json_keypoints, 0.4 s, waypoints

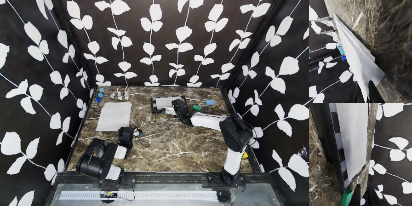R 447 -66 108, 84 0 -55, 54 5 84, 12. L 302 310 43, 81 34 -47, -51 3 -86, 17. Camera -134 115 885, 62 -2 -79, -2 -100 2
{"right": {"points": [346.9, -66.1, 173.0, 438.7, -67.2, 94.1, 456.2, -65.5, 121.0]}, "left": {"points": [205.2, 268.7, 100.3, 292.8, 310.3, 27.3, 312.1, 309.2, 59.4]}}

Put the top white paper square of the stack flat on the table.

{"right": {"points": [324.1, -75.5, 228.4, 389.6, -76.7, 126.0, 418.7, -77.7, 152.1]}, "left": {"points": [207.2, 268.8, 120.9, 299.4, 310.2, 55.4, 309.7, 309.6, 72.5]}}
